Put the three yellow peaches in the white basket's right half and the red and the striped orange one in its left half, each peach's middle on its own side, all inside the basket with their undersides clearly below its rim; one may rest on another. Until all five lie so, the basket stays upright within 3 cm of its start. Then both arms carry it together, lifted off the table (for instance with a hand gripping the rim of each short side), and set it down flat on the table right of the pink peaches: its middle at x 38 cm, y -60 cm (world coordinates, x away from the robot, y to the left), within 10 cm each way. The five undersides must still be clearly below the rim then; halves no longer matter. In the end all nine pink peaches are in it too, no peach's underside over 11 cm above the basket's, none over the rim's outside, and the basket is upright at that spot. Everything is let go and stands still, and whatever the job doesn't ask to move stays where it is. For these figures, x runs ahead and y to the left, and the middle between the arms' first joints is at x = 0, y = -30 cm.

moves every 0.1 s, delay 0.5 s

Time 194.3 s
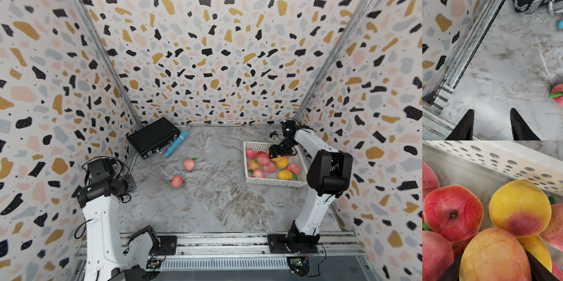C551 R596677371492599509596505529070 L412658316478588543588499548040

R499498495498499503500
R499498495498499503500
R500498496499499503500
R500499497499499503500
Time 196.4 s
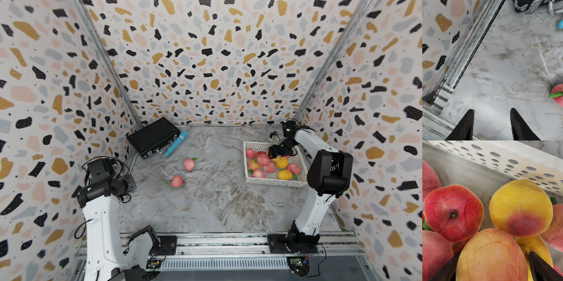C551 R596678371490599509595507530076 L412658316478588543588499548040

R500481501
R499463501
R495445500
R489439495501500500500
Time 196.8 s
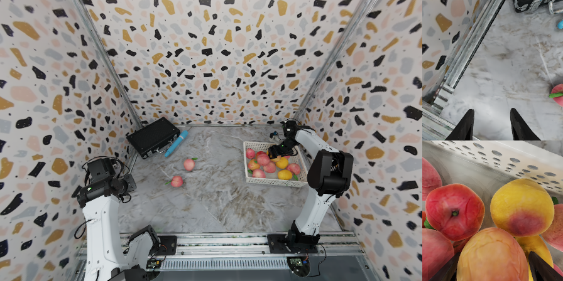C551 R596677370489599509595508530076 L412658316478588543588499548040

R477453486500500501500
R467467482
R455480481500499501500
R451481486504500501500
R452484490508501501505
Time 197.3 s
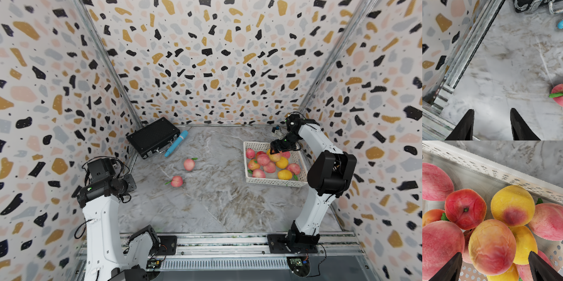C551 R596665373489599511595507530076 L412658316478588543588499548040

R454488493509502502505
R455493497511503502505
R454495500512503502500
R454495502512503502500
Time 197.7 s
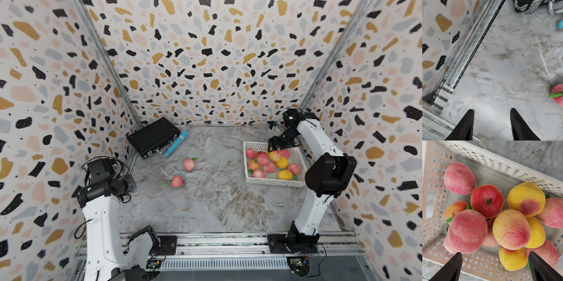C551 R587658369488599508594509532076 L412658316478588543588499548040

R454493504513503502500
R456494505514503502505
R456495504514503502505
R456494504514503503505
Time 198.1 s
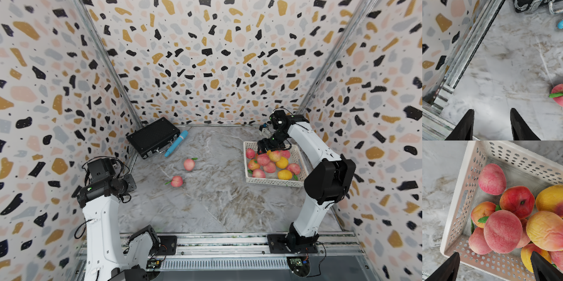C551 R574657364487599510593509535081 L412658316478588543588499548040

R455493505514504503500
R455493505514504503500
R455493505514504503500
R455494505514504503500
